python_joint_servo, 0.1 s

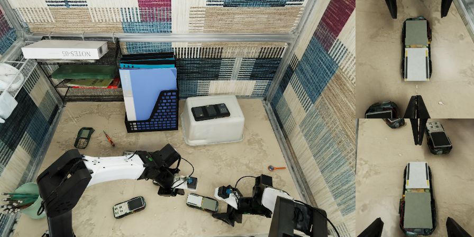R joints -14 81 24 -38 -55 -94, 178 -208 44, 15 80 -58, 98 -20 -3, 79. L joints -50 109 69 -25 27 47, 213 -71 57, -12 -57 -81, -98 22 -1, 0. Camera -101 -67 879, 64 3 -77, 6 -100 1
right.servo_j([-0.247, 1.412, 0.422, -0.660, -0.956, -1.644])
right.gripper.move(0.079)
left.servo_j([-0.881, 1.897, 1.196, -0.438, 0.467, 0.821])
left.gripper.move(0.000)

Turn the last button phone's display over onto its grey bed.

right.servo_j([-0.238, 1.467, 0.389, -0.523, -0.954, -1.618])
right.gripper.move(0.080)
left.servo_j([-0.897, 1.962, 1.225, -0.456, 0.420, 0.810])
